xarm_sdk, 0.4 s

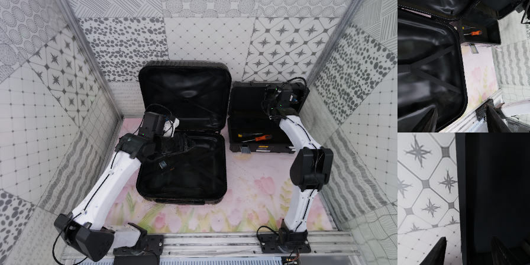R 630 -304 310, 97 -5 -26, -26 2 -97, 51. L 294 99 313, 38 -66 -65, -18 -74 64, 55. Camera -104 58 895, 62 -1 -78, -1 -100 0
right.set_servo_cartesian([630.1, -304.1, 310.0, -104.9, 0.1, -93.2])
right.set_gripper_position(471)
left.set_servo_cartesian([293.7, 99.0, 312.8, 135.4, -23.7, 7.8])
left.set_gripper_position(505)

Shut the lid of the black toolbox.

right.set_servo_cartesian([631.9, -305.0, 309.2, -104.6, -0.4, -93.2])
right.set_gripper_position(476)
left.set_servo_cartesian([294.0, 99.2, 312.7, 135.4, -23.7, 7.8])
left.set_gripper_position(511)
